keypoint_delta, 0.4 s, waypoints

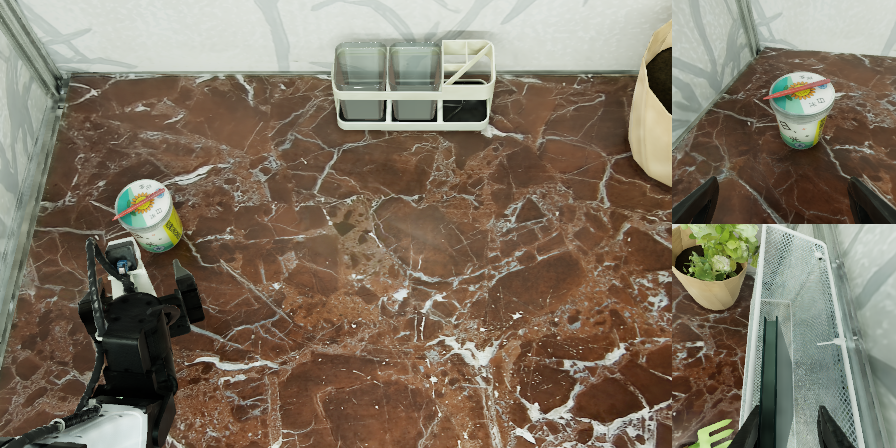R 528 656 249, 29 64 71, 93 -35 -7, 38. L -329 952 397, -28 42 86, 96 9 27, 94. Camera 1043, -7 90 44, 100 8 0

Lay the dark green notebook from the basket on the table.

R503503502505497500497500501 L500500500
